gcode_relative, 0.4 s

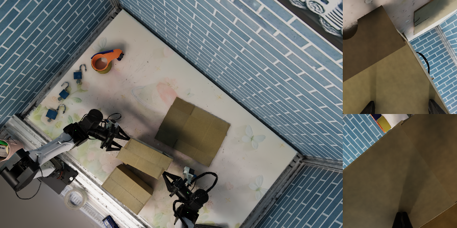R 298 -110 110, 10 98 -14, -60 -5 -80, 0. L 292 113 111, 21 -91 -36, 87 1 50, 59. Camera 445 -27 1355, 6 5 -100, 62 -79 0

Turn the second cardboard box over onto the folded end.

T1 G91 G1 X-0.7 Y0.2 Z-0.7 A0.0 B0.1 C-0.1 S0.0
T2 G91 G1 X0.1 Y0.9 Z-0.3 A-0.1 B0.0 C0.2 S59.9
